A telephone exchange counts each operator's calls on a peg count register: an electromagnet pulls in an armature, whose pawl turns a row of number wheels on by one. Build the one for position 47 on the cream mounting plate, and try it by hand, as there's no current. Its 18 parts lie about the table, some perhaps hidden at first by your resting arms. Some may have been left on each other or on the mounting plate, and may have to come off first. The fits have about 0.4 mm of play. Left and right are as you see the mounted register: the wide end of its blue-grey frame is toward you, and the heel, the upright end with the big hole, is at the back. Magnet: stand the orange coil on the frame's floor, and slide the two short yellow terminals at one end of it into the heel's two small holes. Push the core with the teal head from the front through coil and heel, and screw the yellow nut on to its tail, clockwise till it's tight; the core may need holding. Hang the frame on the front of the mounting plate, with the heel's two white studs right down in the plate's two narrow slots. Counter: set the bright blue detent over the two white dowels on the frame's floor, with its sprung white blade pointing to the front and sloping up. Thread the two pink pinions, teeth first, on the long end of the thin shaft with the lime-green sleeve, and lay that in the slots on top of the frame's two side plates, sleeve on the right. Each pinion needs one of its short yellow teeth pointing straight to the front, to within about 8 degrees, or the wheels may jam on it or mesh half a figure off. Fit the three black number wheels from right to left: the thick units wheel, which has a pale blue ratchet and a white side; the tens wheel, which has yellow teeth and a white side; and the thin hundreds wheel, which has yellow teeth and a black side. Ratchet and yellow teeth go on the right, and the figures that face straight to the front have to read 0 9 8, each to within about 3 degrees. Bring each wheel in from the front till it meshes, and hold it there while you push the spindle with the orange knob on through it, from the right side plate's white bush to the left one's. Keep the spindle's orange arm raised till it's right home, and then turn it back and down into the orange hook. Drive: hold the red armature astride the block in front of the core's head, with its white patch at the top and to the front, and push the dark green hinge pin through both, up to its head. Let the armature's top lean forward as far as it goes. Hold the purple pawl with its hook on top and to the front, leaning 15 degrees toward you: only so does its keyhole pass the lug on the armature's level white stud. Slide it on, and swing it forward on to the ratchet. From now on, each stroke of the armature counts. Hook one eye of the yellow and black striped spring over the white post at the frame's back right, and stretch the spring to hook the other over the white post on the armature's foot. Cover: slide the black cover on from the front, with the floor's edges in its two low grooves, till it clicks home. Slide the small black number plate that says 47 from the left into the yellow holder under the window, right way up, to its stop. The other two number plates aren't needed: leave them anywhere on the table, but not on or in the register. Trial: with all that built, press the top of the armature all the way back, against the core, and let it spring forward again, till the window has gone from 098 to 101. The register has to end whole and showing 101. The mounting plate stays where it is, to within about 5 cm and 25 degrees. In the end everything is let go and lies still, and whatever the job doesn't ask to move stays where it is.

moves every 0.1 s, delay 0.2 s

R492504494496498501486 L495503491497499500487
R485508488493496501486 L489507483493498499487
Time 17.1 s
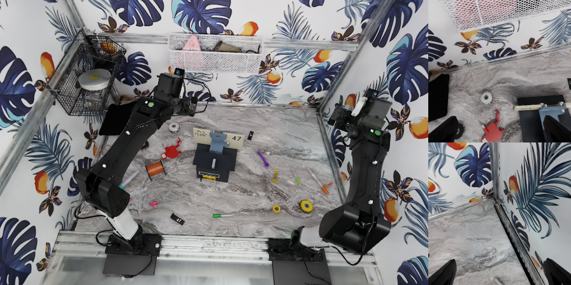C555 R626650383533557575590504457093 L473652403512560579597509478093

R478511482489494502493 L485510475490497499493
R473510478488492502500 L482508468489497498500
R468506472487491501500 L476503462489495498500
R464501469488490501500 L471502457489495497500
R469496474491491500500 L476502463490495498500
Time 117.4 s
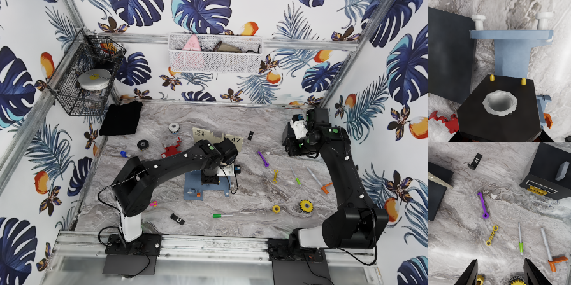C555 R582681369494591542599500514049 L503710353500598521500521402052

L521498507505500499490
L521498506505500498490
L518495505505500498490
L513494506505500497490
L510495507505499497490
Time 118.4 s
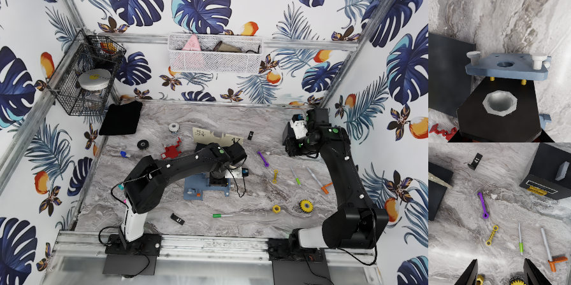C555 R582681369494591542599500514049 L509715354501598521499521402052

L502498502503499500490
L502496502503499500490
L502496502503499500490
L502496502503499500490
L502496502503499500490
L502496502503499500490
L502496501503500500490
L503496501
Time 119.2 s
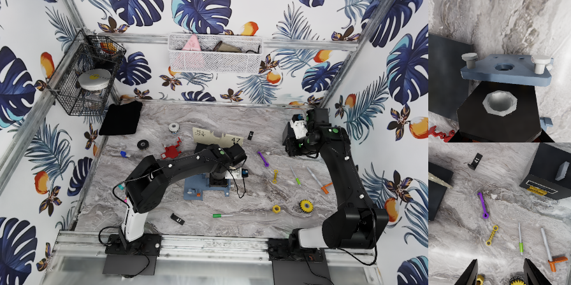C555 R582681369494591542599500514049 L509716354500598522499522402052

L502496501
L501497502
L501497502
L501497501
L501497501
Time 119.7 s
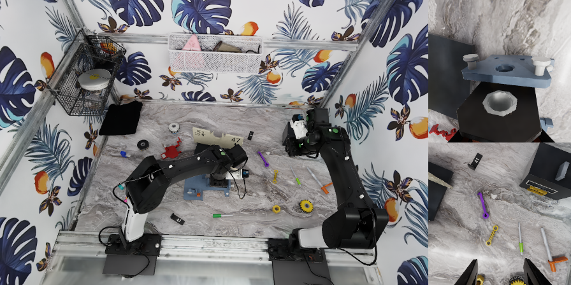C555 R582681369494591542599500514049 L509716354500597523499523403052

L501497501
L501497501
L501497501
L501497501
L501497501
L501497501
L501497501
L501498501
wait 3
L501501501501499499490
L502503502501498498490
L502508502
L501512501
L501516500
L499518499
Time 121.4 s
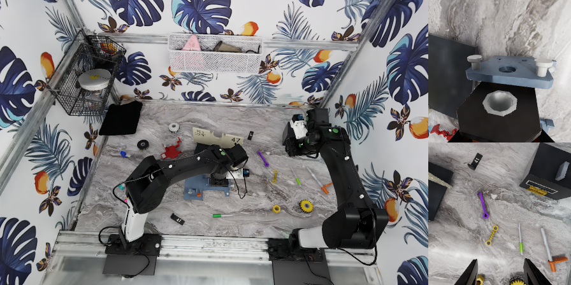C555 R582681369494591542599500514049 L510716355501597525500525403052

L499516499
L498517499
L498518499
L497520498
L497518497
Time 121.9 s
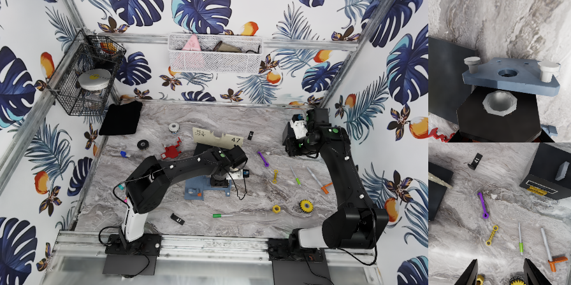C555 R582681369494591542599500514049 L511718355502597526500526403052

L497516497
L497514497
L497513497498500502490
L497513497498500502490
L496513497498499502490
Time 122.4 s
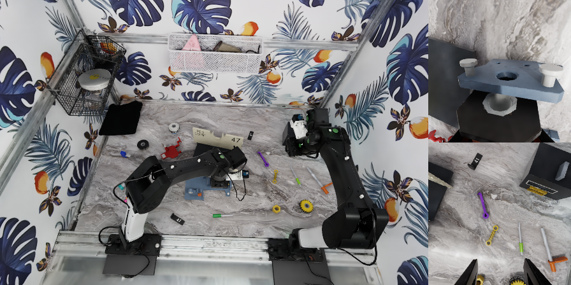C555 R582681369494591542599500514049 L511720355503597526500526403052

L497512497498500502490
L497511497498500502490
L498507498
L498504498
L499501499
hold
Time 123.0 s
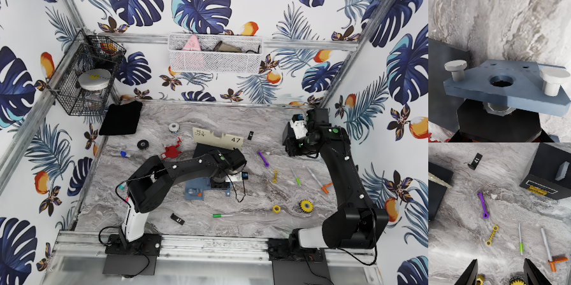C555 R582681369494591542599500514049 L510722355502597525500525403052

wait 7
L501500499
L502501499
L504501500
L506500501
L508499501
L509499501
L510500501
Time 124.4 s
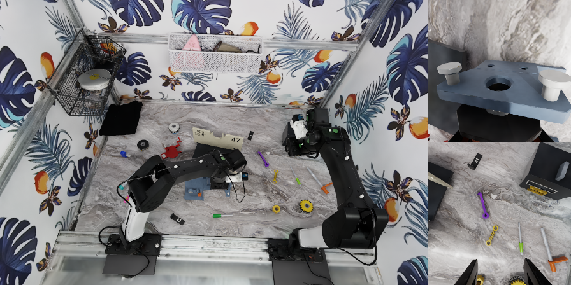C555 R582681369494591542599500514049 L510723354501597524500524403052

L511500501
L509500501
L507500500
L505500500
L505500500
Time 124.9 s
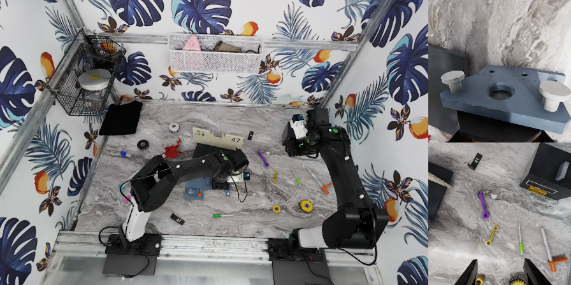C555 R582681369494591542599500514049 L512723355500597524500524403052

L505500500
L505500500
L505500500
L504500500
L503500500
L502500500
L502500500
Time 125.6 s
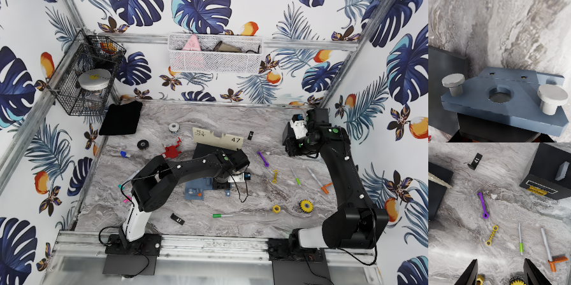C555 R582681369494591542599500514049 L513723354500597525500525403052

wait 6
L500500500500500500515
L499500500500500501515
L497493496499499502512
L493484493498499503500
L490469491499498501500
L487459489499497500500
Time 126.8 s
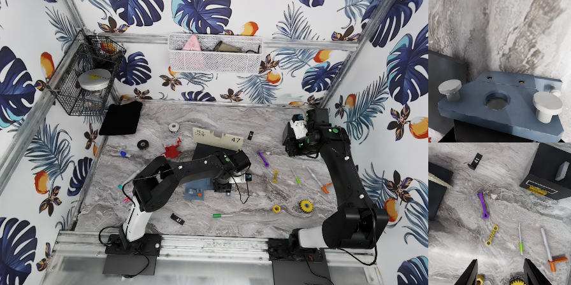C555 R582681369494591542599500514049 L514723354501597525500525403065

L473458490500493497477
L462459493502490493477
L458469494501490493488
L452480495500489495500
L452487497499489495500
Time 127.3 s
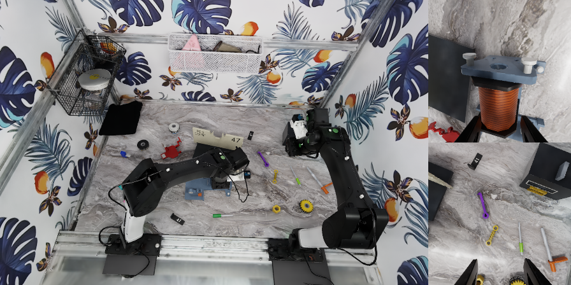C555 R582681369494591542599500514049 L507712350504596526506526404043

L452490494499490496500
L451488494500490494500
L452488494501490494500
L453490494501490494500
L454493494500491494500
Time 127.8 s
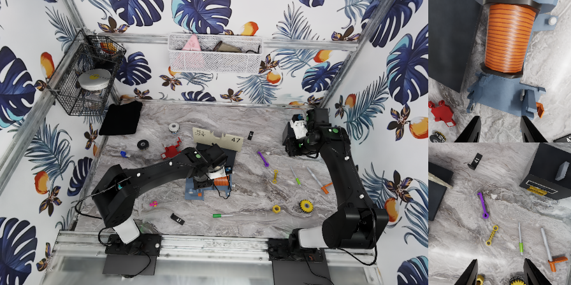C555 R582681369494591542599500514049 L490709349505596526519525405043

L453496492500491494500
L454497491500492495500
L454497490500493495500
L455498491500494495500
L456500490499495495500
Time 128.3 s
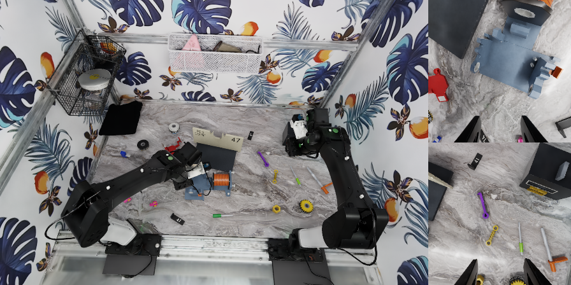C555 R582681369494591542599500514049 L472707348508596528534524409043

L456500489499495495500
L456501488499496494500
L458501487499496495500
L459502486499497495500
L460502485499497495500
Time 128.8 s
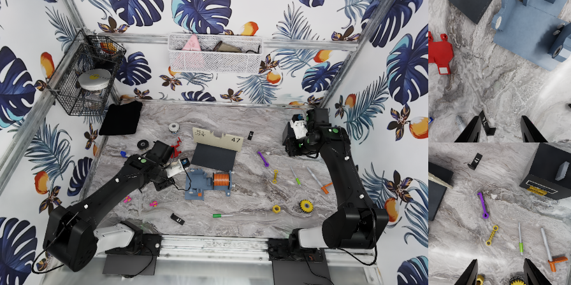C555 R582681369494591542599500514049 L454706348510595530547522415043

L462503485499498495500
L462504485500498494500
L463505486501498494500
L465506487501498494500
L467507489502498495500
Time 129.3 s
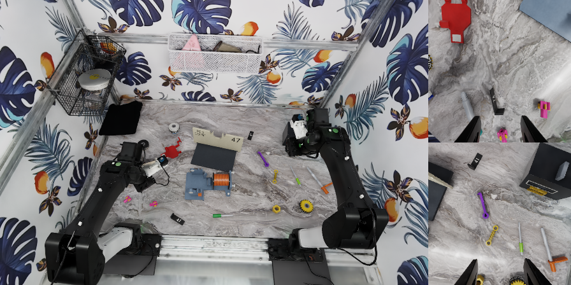C555 R582681369494591542599500514049 L436707347512593534559521422043

L467509490502498495500
L465511491503497495500
L466515493503497495500
L467518494503497495500
L471518495503498495500
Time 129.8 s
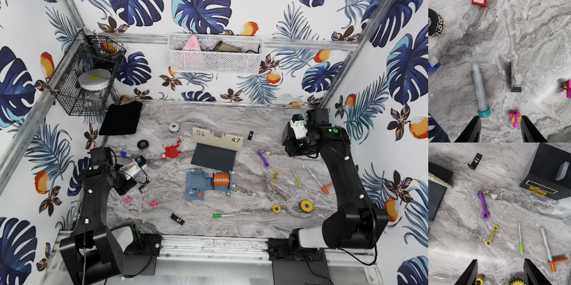C555 R582681369494591542599500514049 L418710345511593536570519431043

L480513496504499497500
L486511495503499497500
L490511494502499496500
L490512492501497495500
L493511492501497495500
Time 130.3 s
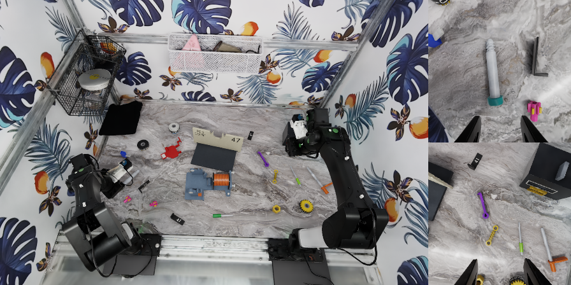C555 R582681369494591542599500514049 L407716344511592537575517436043

L496508492501498496500
L498507493501499496500
L500507493501499496500
L500507492500498496500
L500507492500498496500
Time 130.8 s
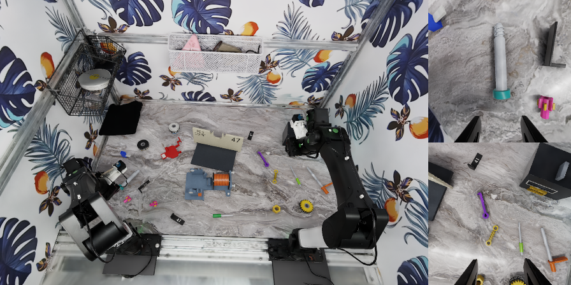C555 R582681369494591542599500514049 L402719343511592537578514439043

L500507492500498495500
L502505493501499496500
L505502494501500496500
L507500495502501497500
L507500494501500497500
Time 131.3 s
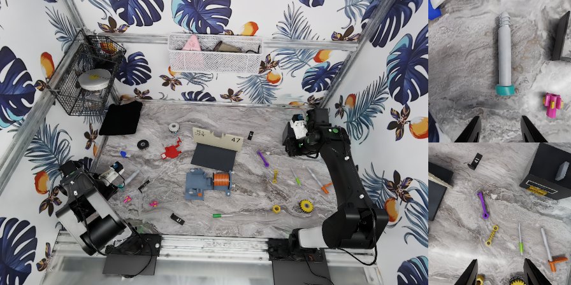C555 R582681369494591542599500514049 L400721343512593536580513441043

L507500494501500497500
L507501494501500497500
L506500495501500497500
L504499497
L503498499
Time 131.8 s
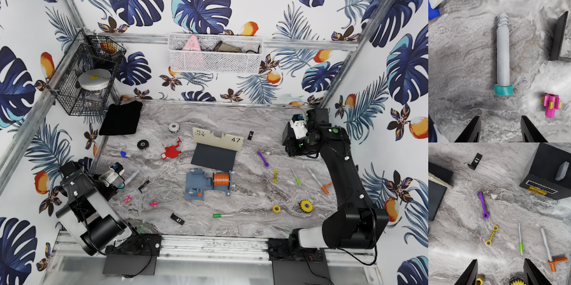C555 R582681369494591542599500514049 L400722342513592537580512441043

L503500498
L502500498
hold
hold
hold
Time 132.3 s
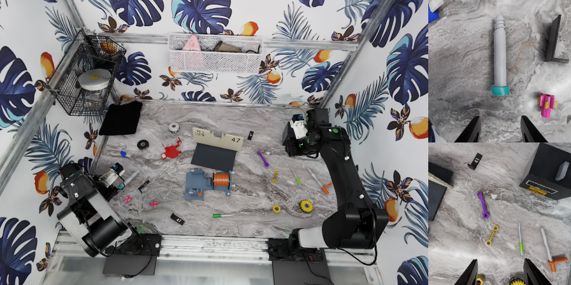C555 R582681369494591542599500514049 L401721341514592537580512441043

hold
L499506507501500501500
L499512513502499502500
L499512512
L500513513
L500512512
L500511510
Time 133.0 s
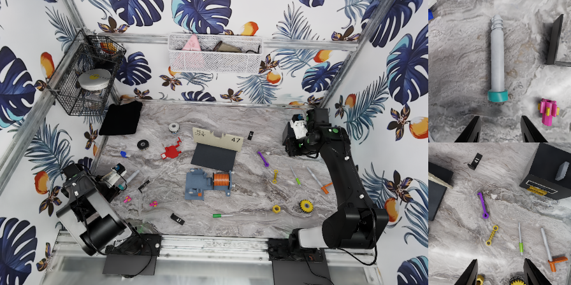C555 R582681369494591542599500514049 L402724343514591538580512441043

L500512508500499501500
L498511507
L499509506
L499509506
L499509507499499501500
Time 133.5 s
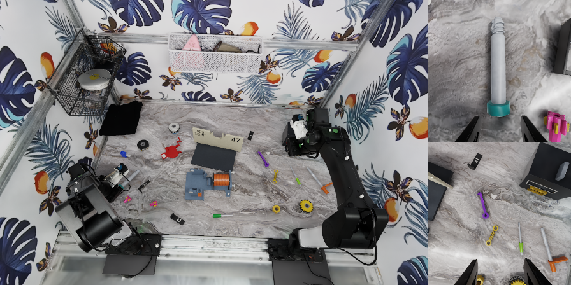C555 R582681369494591542599500514049 L403728345515591539580512441043

L499508505
L499509504
L499510504
L500509503
L499507503
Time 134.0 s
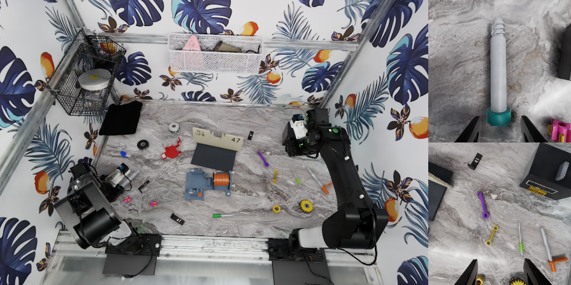C555 R582681369494591542599500514049 L404730346515591539580512441043

L497504503
L497504503
L498504502
L498504502
L498503501
